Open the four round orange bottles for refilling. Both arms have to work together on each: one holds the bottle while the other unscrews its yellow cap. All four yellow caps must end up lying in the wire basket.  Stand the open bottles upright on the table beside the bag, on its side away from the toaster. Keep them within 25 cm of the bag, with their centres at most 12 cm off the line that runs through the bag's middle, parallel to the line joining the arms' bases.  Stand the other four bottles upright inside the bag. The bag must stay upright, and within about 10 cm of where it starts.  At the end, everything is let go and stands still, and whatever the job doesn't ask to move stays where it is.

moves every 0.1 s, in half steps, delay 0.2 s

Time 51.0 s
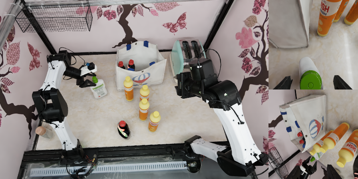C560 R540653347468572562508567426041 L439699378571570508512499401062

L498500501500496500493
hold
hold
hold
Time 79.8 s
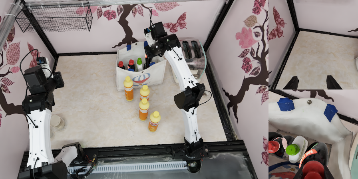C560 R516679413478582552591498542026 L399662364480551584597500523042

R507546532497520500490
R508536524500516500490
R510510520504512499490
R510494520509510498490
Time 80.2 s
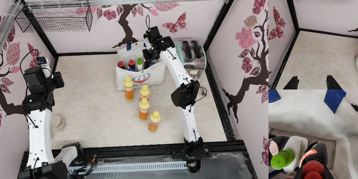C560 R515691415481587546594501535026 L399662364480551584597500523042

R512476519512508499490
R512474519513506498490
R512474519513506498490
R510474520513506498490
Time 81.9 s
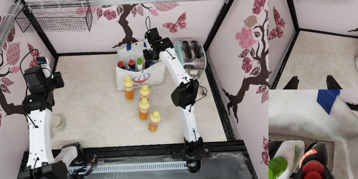C560 R517692417484586548595500531026 L399662364480551584597500523042

R494478509511498504490
R492470519520498507490
R493486520520498507490
R492502519516498505490
R494520515510498503490
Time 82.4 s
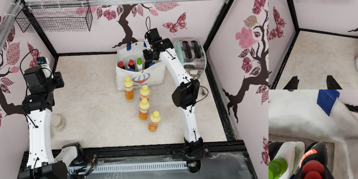C560 R517693418483584551595500531026 L399662364480551584597500523042

R496534511503498500490
R502554499491498494490
R506572488481498492490
R505570486480498490490
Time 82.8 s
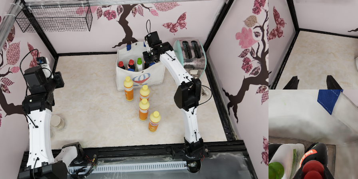C560 R516696419483583553595500531026 L399662364480551584597500523042

R505570486481498492490
R505568486481498492490
R505570486481498492490
R506570485481498492490
R506568485480498490490
R502534493491498494517
R498500501500500500517
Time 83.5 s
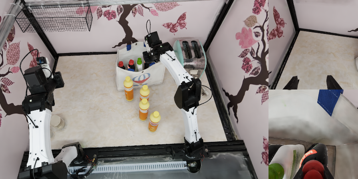C560 R516696419482583553595500531025 L399662364480551584597500523042

R500476497502500499515
R502452493503500500500
R504426489504500499500
R507418482504500499500
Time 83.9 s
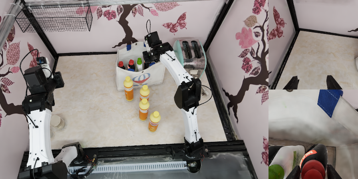C560 R516694420482581555595500531041 L399662364480551584597500523042

R507454480
R507500480490498493500
R507528480484498492500
R504526485487500492500
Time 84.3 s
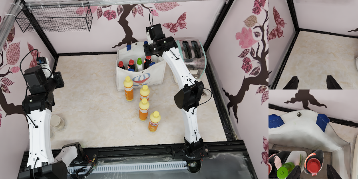C560 R516680420480577561595501531041 L399662364480551584597500523042

R500526490489498496500
R500526493491498494500
R502524496492500496500
R499516496495500496500
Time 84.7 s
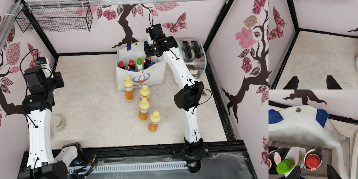C560 R517681418481579558595500531041 L399662364480551584597500523042

R500506497
R502496499
R501492502
R500492500
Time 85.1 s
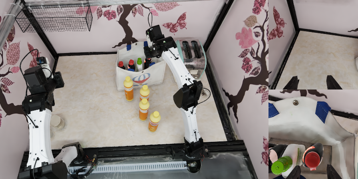C560 R517684418482581556595500530041 L399662364480551584597500523042

R500492500
R500494500
R500494500
R500494500
R500494500
R500494500
R501480494501500502500 L524496485510508503500
R503464490501502504500 L547490469518516504500
R506440481506508511500 L582510453524530505500
R506438475506512518500 L604524449525538504500
R511460462498518521500 L619548452521544502500
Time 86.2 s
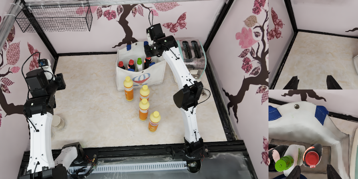C560 R517677418481578560595500530041 L404662360485546588599500517042

R512454456501522524500 L624562459518546501500
R514448449501528532500 L628568461517546500500
R513448445502532536500 L627566462518544497500
R516452438499536541500 L625562463518542494500
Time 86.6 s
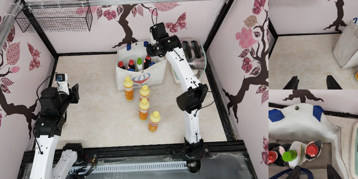C560 R520673411481578559597507521041 L426672351510538592599501488042

R515454434497538545500 L623560467518538491500
R517454422494544552505 L629568468513538490530
R519454413491550557505 L633570467513538490530
R527454387483560568500 L630566460512540489515
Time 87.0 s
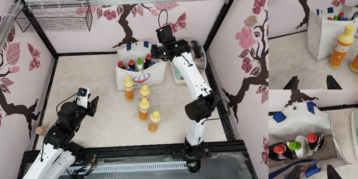C560 R525667400480576562597524503043 L450685343539533586591501458056

R532452370481568577500 L628566454512540489500
R538462354474576582500 L618554454514538485500
R538470348469578586500 L612540456514536482500
R538482351464578585500 L599522468515530476500
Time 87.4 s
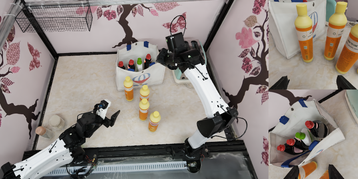C560 R531659381475572565581552473046 L473701333562533572575503434071

R538494354459576581500 L592506476515526474500
R532502373457566573500 L578492487515520474500
R526508388458558564500 L565482493515516474500
R515516421465544549500 L550472503512512476500
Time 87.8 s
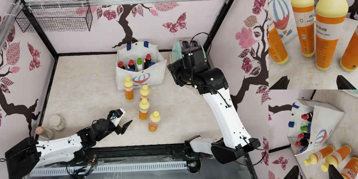C560 R538652358470568567539573443046 L488712328572532562564503423071

R505524444469534536500 L542476509510508480500
R497526470476520521500 L528474507508506484500
R495526484481512512500 L519472506508504487500
R498522491486508505500 L510472500507502490500
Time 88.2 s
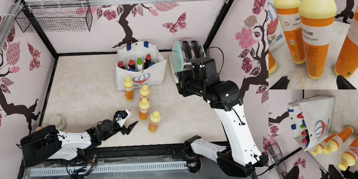C560 R541650348468569565512571431046 L494713329576526559561501421071

R498520494490504503500 L507480500505502494500
R498520494490502500500 L504486499504502495500
R496518495490500500500 L503488500
R496516495492500499500 L503490500
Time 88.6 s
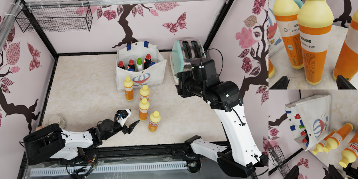C560 R541651348468570564508570429046 L495711329577523559561500421071

R496512498 L502494499
R498508497
hold
hold
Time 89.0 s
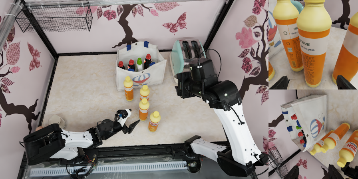C560 R540653347469572562508567426046 L496710329578521559560500420071

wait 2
L505500504502500496500
L510500507505500494500
L521506514508500491500
L528510521509500488500
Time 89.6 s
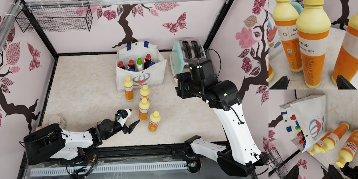C560 R541653347469572562508567426046 L496709329579519559560500420071

L540506530509500488500
L547498535509498486500
L545494536508498487500
L538502531506500491500
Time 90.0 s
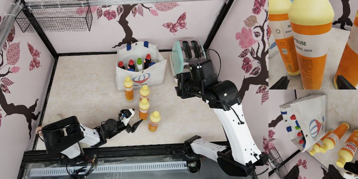C560 R540653347469572562508567426046 L502714333579516559560501420071

L528508527
L523514520
L511514512500500500490
L502518506500498503490
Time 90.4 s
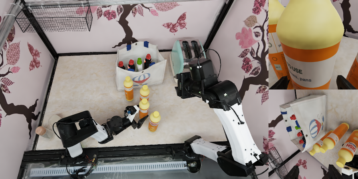C560 R540653347469572562508567426046 L509713338580510559560500420071

L497518502498498504495
L495518504
L495520504
L495520504
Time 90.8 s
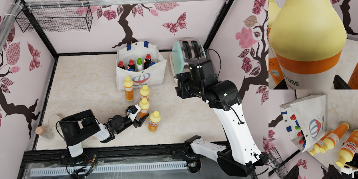C560 R540653347469572562508567426046 L510712338580509559560500420062

L497516502498498504460
L497510502500498503460
L499508498498500501460
L499508498498500501460
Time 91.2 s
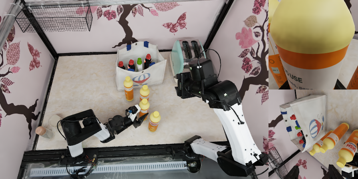C560 R540653347469572562508567426046 L509714339579510560560500420048

L499508498498500501460
L499506498498500501460
L499506498
L500472500500500497490
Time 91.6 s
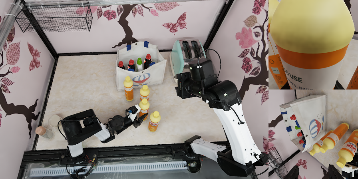C560 R540653347469572562508567426046 L510714339580510560560500420047

L504434502504500492490
L504436502504500492490
L504440502506500491490
L508440504509500486490
L508438504510500483490
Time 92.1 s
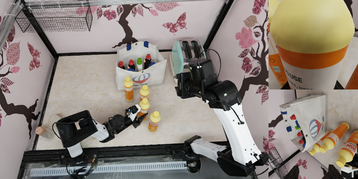C560 R540653347469572562508567426046 L509714338579515560560501420046

L508438504510500483490
L508438504510500483490
R483504490497492500500 L504412502511500484490
R466508481492486499500 L500386500514500485490
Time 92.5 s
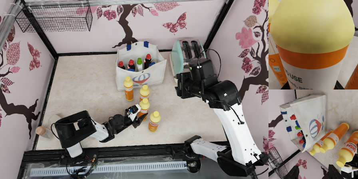C560 R540653347469572562508567426046 L509714338579516560560501420046

R438516464484474495500 L485384496521500492490
R419522453477468492500 L472400496526498501490
R412522446474468489500 L464432502534496525490
R417522443473470488500 L459460509537494545490
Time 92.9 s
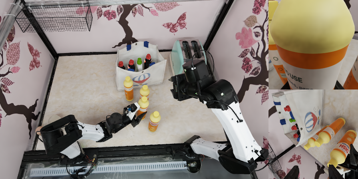C560 R531655342461576552522562425046 L506702337579512560560505420046

R431520449478476487500 L458474521540494553490
R445520457480482487500 L463474531540496553490
R461516465483486488500 L476472538536496541490
R468512471486490488500 L487468535532498529490
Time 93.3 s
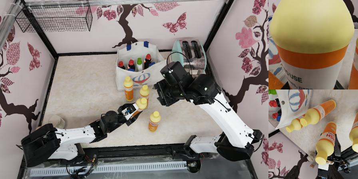C560 R516659333457584535541552425046 L499700338574524563556531423046

R484508482491496492500 L499462526525500514490
R497506490494500495500 L506454518520500500490
R508502497495504496500 L511446514517500492490
R509500498496506498500 L514438515516500485490
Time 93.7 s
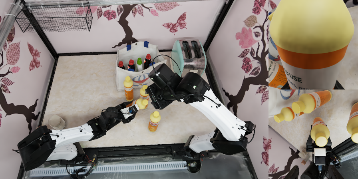C560 R511660330459587528548547426046 L495704341569533565548546425046

R507500500496506498500 L514436515515498484490
R506500501496506498500 L515434516514498482490
R506500501 L514438515514498482490
R504502502 L508450511511498484490
